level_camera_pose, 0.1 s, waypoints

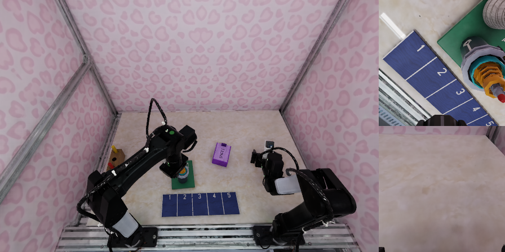R 384 804 486, 19 38 91, 98 -10 -16, 92. L -65 689 318, -2 100 -3, 61 4 79, 28. Camera 884, -1 77 64, 100 1 0
R596701372519538591598490484092 L484672330498600497561504579028

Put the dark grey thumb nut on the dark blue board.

L481680323500600500583500555023
